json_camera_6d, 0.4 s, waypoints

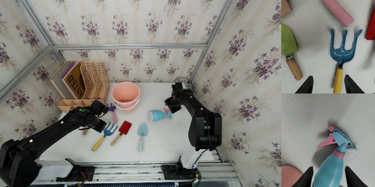R 211 109 822, -14 44 89, 48 81 -33, 53. L -268 218 726, -2 48 87, 90 39 -19, 51. Camera 795, 0 -65 -76
{"right": {"position": [0.211, 0.109, 0.822], "rotation": [0.865, -0.384, 0.323, 0.483, 0.811, -0.329], "gripper": 0.053}, "left": {"position": [-0.268, 0.218, 0.726], "rotation": [0.433, -0.784, 0.444, 0.901, 0.388, -0.193], "gripper": 0.051}}

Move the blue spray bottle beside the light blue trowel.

{"right": {"position": [0.203, 0.123, 0.821], "rotation": [0.900, -0.096, 0.426, 0.328, 0.792, -0.514], "gripper": 0.052}, "left": {"position": [-0.259, 0.248, 0.711], "rotation": [0.459, -0.630, 0.626, 0.885, 0.384, -0.263], "gripper": 0.050}}
